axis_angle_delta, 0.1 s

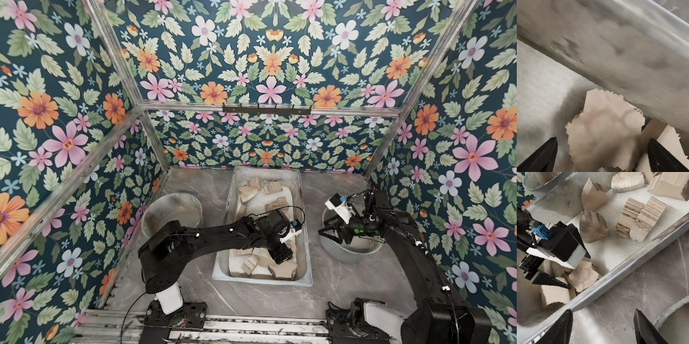R 244 -195 214, 26 74 -63, 78 -54 -31, 52. L 213 -60 103, 14 -52 -85, -88 -46 13, 77. Camera -118 34 865, 69 2 -72, 4 -100 1

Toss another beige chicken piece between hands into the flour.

right position: 2.5 2.8 0.5; rotation: -0.36 -0.91 0.20 9.1; gripper: 5.3
left position: 0.1 1.5 3.6; rotation: 0.09 -0.05 0.99 3.6; gripper: 7.8
